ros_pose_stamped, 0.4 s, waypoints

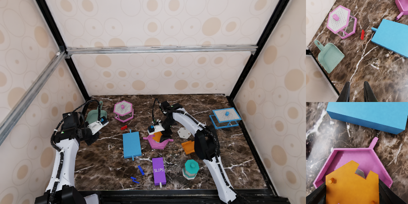R 383 20 49, -22 45 -86, 90 44 0, 71. L 321 343 198, 60 -21 -77, -69 -62 -37, 20. Camera -109 38 907, 67 2 -74, 2 -100 -1
right_pose: {position: {x: 0.3834, y: 0.0204, z: 0.0485}, orientation: {x: -0.512, y: -0.819, z: -0.138, w: 0.220}}
right_gripper: {position: 0.0712}
left_pose: {position: {x: 0.3211, y: 0.3434, z: 0.1980}, orientation: {x: -0.836, y: 0.432, z: -0.336, w: 0.046}}
left_gripper: {position: 0.0196}

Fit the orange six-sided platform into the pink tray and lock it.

right_pose: {position: {x: 0.3827, y: 0.0216, z: 0.0319}, orientation: {x: -0.514, y: -0.818, z: -0.131, w: 0.222}}
right_gripper: {position: 0.0308}
left_pose: {position: {x: 0.3207, y: 0.3431, z: 0.1982}, orientation: {x: -0.835, y: 0.434, z: -0.335, w: 0.050}}
left_gripper: {position: 0.0193}
